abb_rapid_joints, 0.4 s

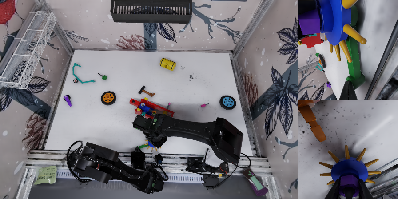R joints 69 95 63 -57 -1 112, 101 -30 58, -1 6 -100, -69 -72 -3, 28. L joints -106 115 62 -69 -46 -36, 58 54 34, 80 15 -58, -58 -3 -82, 0. Camera -100 -22 908, 45 3 -89, 4 -100 -1
T_ROB_R: MoveAbsJ [69.2,95.2,63.5,-56.7,-1.1,112.4], vmax, fine, tool0;
T_ROB_R: g_MoveTo 28.0;
T_ROB_L: MoveAbsJ [-105.6,115.2,62.5,-69.4,-45.8,-36.1], vmax, fine, tool0;
T_ROB_L: g_MoveTo 0.0;

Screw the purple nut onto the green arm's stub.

T_ROB_R: MoveAbsJ [69.5,94.8,62.4,-55.4,-0.8,116.1], vmax, fine, tool0;
T_ROB_R: g_MoveTo 23.0;
T_ROB_L: MoveAbsJ [-105.6,115.9,63.2,-69.1,-44.7,-36.7], vmax, fine, tool0;
